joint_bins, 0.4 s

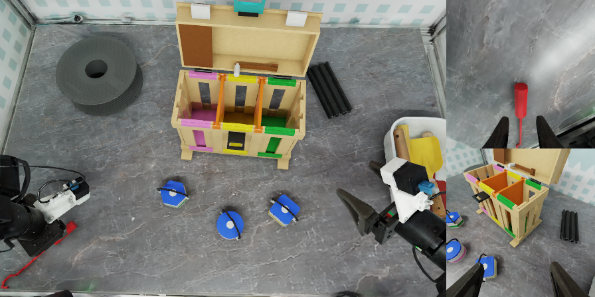R joints -6 40 32 -25 -41 -24, 252 -225 206, 71 57 -41, 63 -78 1, 73. L joints 17 70 43 -62 -1 61, 168 356 63, -1 1 -100, -69 -73 0, 29. Camera 122 1 729, 33 2 -94, 3 -100 -1

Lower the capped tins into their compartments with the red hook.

128 127 128 127 128 128 215 127 135 114 154 128 130 80
